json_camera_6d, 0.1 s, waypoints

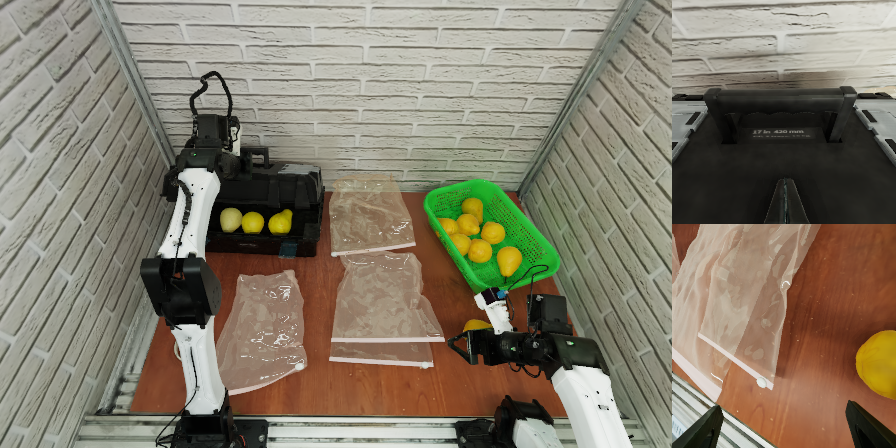R 291 259 781, -52 17 84, 85 7 52, 90. L -247 -147 917, 5 -13 99, 100 5 -4, 0. Camera 895, 1 -63 -78
{"right": {"position": [0.291, 0.259, 0.781], "rotation": [-0.033, -0.983, 0.183, 0.853, 0.068, 0.518], "gripper": 0.090}, "left": {"position": [-0.247, -0.147, 0.917], "rotation": [0.047, -0.991, -0.129, 0.998, 0.053, -0.042], "gripper": 0.000}}

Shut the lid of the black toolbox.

{"right": {"position": [0.310, 0.243, 0.788], "rotation": [0.166, -0.951, 0.260, 0.914, 0.247, 0.321], "gripper": 0.091}, "left": {"position": [-0.248, -0.157, 0.909], "rotation": [0.047, -0.984, -0.173, 0.998, 0.053, -0.030], "gripper": 0.000}}
